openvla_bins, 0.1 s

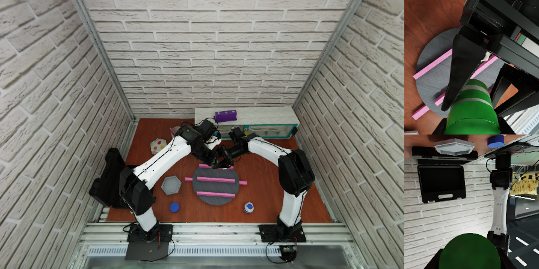R 52 137 790, -90 43 -7, 38 70 -61, 44. L 40 123 764, 38 50 78, 75 33 -58, 45. Camera 879, 0 -63 -78

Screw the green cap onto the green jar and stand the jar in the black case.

128 128 128 128 128 128 114 128 128 128 141 144 153 96
